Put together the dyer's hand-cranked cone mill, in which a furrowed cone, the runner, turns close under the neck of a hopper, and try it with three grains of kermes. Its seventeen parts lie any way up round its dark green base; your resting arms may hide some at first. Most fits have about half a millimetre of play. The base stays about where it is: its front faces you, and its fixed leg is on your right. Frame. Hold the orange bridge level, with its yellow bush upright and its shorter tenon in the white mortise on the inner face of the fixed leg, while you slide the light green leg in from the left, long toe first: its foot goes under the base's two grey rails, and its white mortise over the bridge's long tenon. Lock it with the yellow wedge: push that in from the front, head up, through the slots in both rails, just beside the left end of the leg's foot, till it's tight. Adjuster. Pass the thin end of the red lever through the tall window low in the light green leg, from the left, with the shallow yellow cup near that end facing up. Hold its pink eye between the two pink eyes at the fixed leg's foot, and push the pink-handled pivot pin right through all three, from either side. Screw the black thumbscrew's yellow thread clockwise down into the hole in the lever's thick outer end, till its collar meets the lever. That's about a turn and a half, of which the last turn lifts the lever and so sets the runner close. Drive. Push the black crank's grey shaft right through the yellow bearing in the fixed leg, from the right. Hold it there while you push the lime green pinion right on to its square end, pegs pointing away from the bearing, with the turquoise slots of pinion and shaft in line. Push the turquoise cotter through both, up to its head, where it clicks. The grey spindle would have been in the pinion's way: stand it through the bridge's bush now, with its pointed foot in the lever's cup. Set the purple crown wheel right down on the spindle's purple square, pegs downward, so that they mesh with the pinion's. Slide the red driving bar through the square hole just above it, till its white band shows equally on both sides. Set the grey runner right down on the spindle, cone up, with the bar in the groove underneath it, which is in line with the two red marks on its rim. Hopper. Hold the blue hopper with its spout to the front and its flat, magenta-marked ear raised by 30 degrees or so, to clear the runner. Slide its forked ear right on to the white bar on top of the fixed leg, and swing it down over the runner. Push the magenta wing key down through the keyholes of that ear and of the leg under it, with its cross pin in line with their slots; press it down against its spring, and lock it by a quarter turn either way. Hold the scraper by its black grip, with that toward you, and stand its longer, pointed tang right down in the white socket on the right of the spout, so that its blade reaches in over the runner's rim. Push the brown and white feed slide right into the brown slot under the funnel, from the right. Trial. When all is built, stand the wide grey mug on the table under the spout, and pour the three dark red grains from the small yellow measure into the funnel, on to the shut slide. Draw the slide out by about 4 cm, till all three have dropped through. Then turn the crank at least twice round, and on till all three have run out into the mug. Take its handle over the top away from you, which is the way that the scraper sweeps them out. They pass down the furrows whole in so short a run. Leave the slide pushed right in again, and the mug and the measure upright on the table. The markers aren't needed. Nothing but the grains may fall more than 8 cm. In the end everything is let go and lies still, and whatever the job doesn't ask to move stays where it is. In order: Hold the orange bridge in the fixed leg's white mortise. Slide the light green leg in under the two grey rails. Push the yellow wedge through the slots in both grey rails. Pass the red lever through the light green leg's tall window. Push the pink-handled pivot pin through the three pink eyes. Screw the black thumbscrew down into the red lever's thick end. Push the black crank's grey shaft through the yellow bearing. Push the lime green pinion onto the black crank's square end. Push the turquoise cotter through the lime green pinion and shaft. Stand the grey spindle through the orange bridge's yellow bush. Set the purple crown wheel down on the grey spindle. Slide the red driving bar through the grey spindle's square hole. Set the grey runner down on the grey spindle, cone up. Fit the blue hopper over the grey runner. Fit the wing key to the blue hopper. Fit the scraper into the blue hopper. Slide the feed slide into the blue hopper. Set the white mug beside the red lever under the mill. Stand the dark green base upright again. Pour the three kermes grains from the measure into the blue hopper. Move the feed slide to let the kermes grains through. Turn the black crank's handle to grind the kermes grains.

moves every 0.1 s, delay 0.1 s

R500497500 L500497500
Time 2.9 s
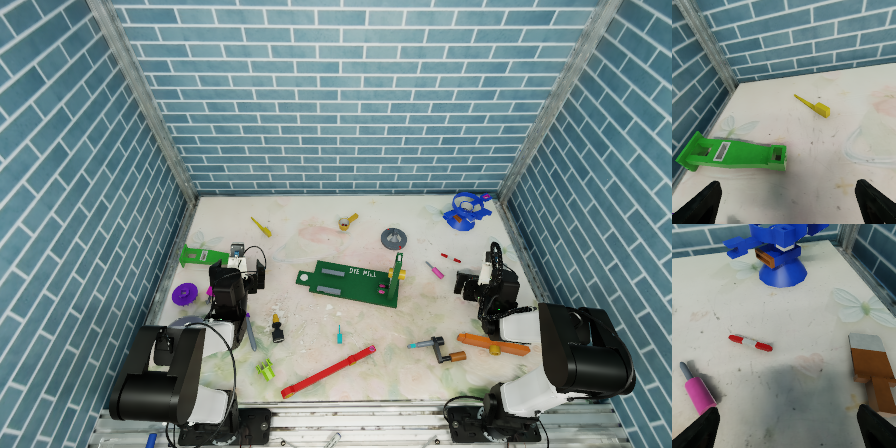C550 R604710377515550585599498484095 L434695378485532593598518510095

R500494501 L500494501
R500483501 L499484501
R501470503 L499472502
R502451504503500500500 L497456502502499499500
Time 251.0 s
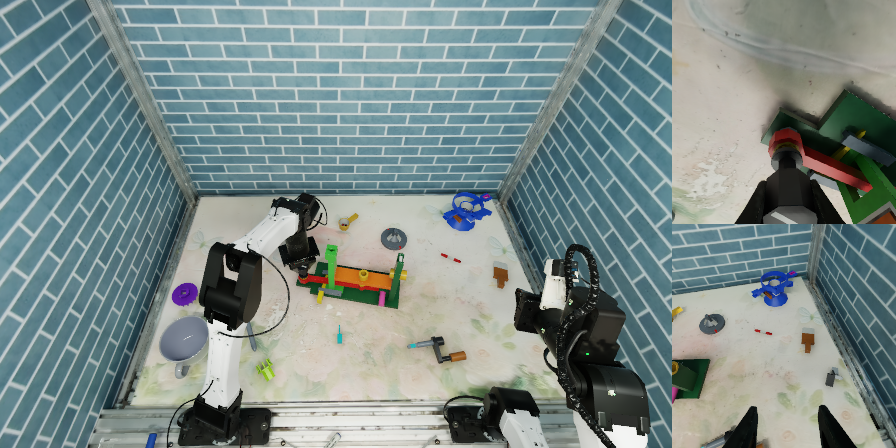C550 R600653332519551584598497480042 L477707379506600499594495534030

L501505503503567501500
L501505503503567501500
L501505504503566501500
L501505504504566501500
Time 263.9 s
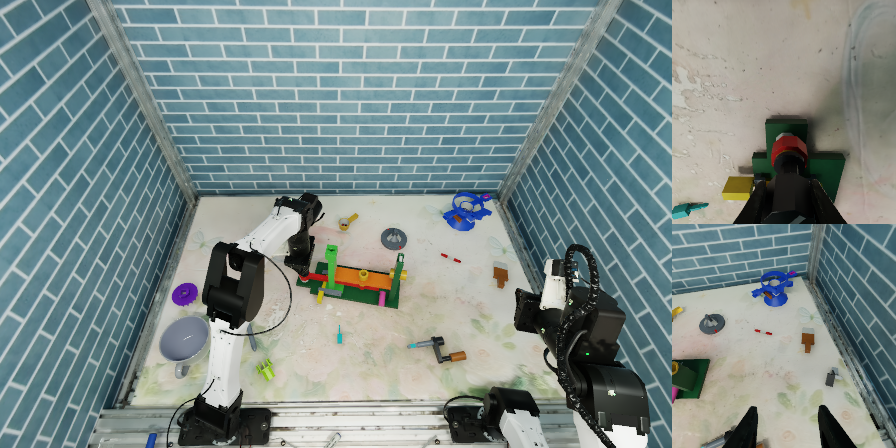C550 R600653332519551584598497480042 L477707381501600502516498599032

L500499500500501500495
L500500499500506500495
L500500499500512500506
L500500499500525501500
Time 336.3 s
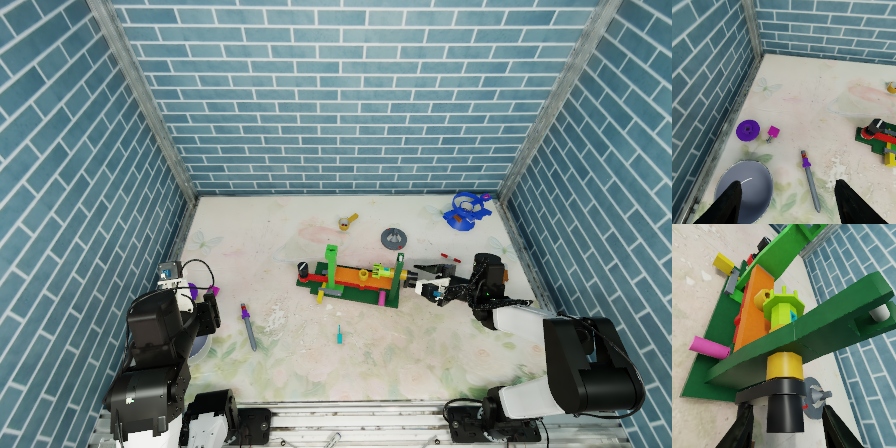C550 R551693367422534552513426566048 L429654330484554583598499519066

R499503497
R500503498
R500503498
R500502499
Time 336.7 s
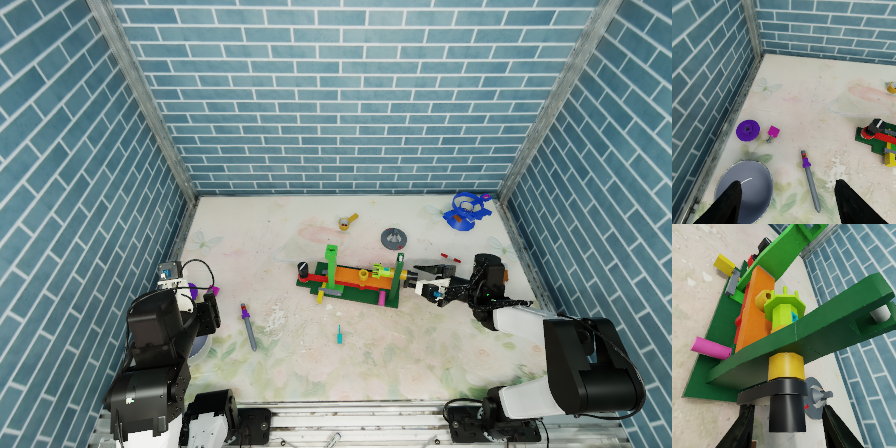C550 R551693367422534552513427567048 L429654330484554583598499519066

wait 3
R500500500 L500500500501500500500
L499499500
R502499499
R503499498 L499498501
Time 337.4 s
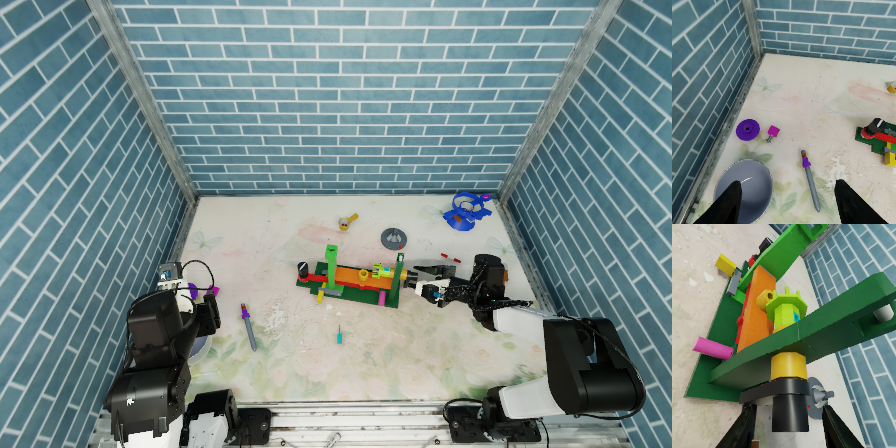C550 R551694366422534552513427567048 L429654330484554583598499519066

R504498497 L501498501
R505498496 L500498501
R507499496 L500498501
R507500495 L500498501
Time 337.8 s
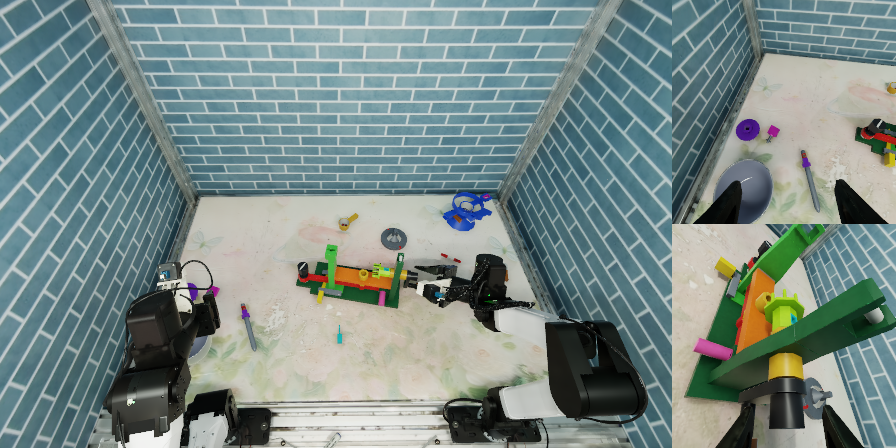C550 R552692366421533552513427567048 L428654330484554583598499519066

R507501494
R507501494
R507501494
R507501494
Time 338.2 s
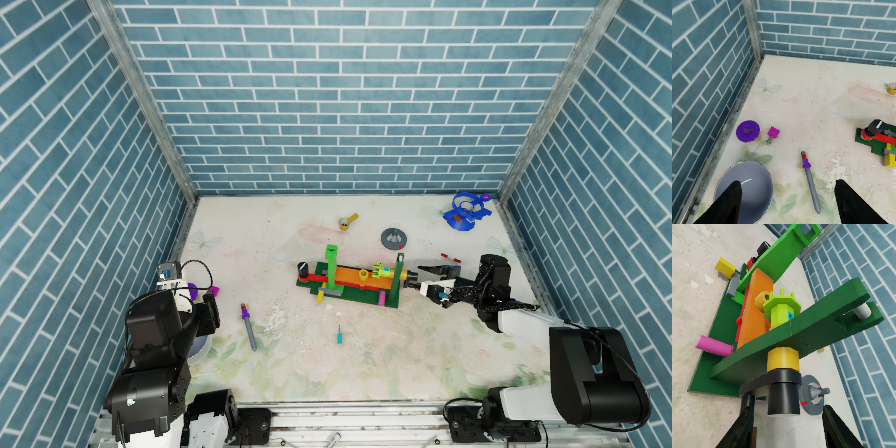C550 R553691365421533552514427567048 L428654330484553583598499519066

R508501493
R509500493
R512497491
R514495490500498499500
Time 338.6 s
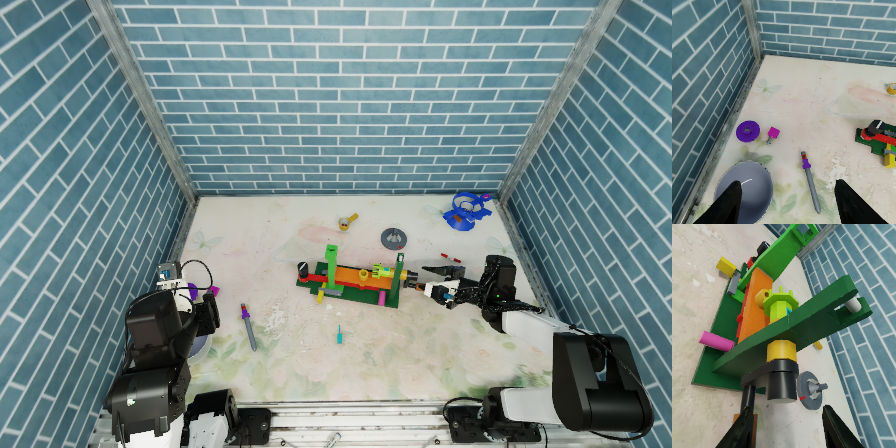C550 R556690364422533553514426566048 L428654330484553583598499519066

R512489487496499500500
R509485485493499501500
R493470484483500505500
R480460484474502508500
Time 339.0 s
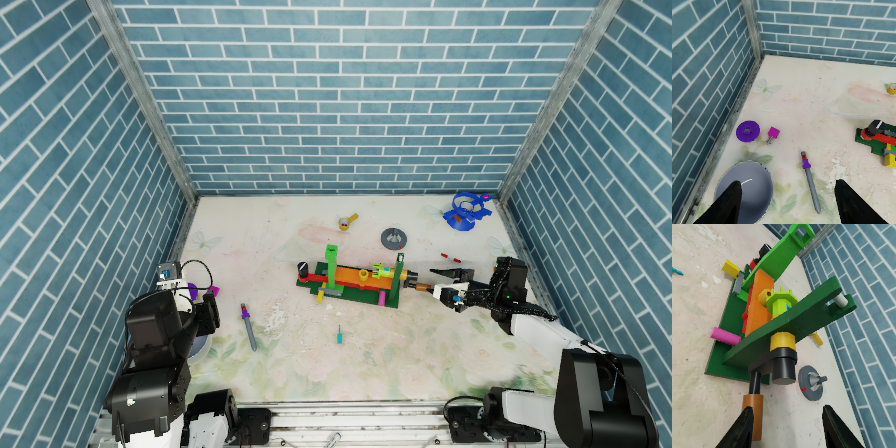C550 R560687360422534552515429569048 L428654330484553583598499519066

R468454479463506511480
R462456474454510511480
R464474472447517508489
R468489473444522505500
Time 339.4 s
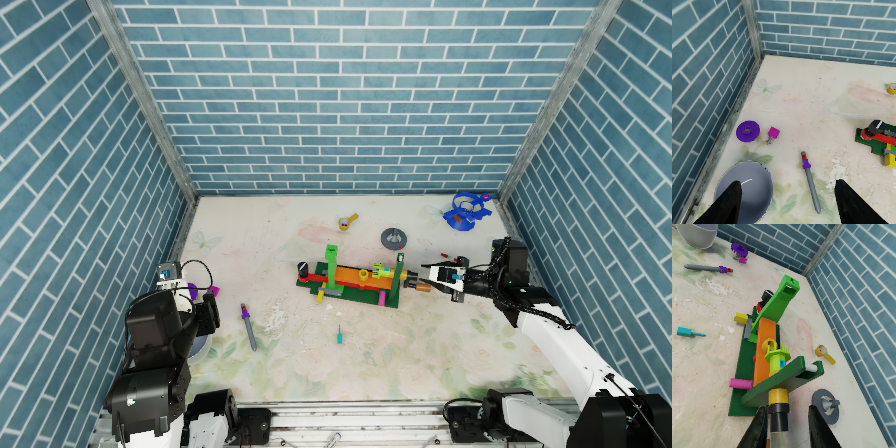C550 R548669355417537542521450584028 L428654330484553583598499519066

R472508474444527501500
R475517478446531497500
R477518480450536495500
R478516482455540493500
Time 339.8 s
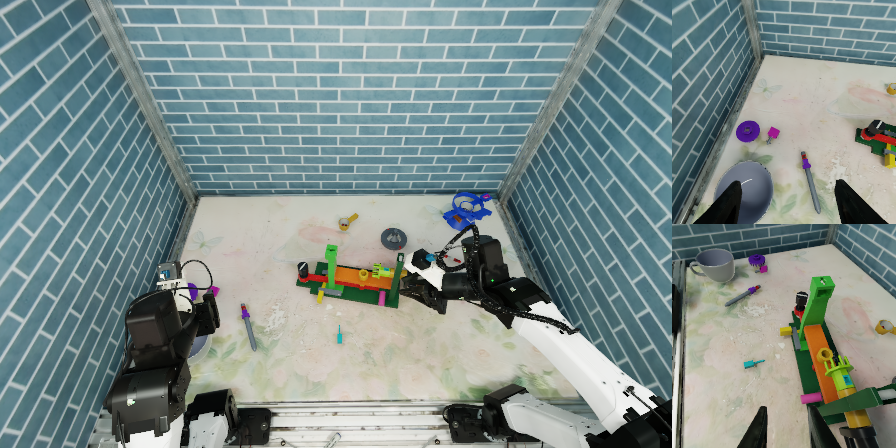C550 R535669344422554531536498593028 L428654330484553583598499519066

R479517485459544491500
R479518488462546489500
R476525499468548485500
R473532507472548482500
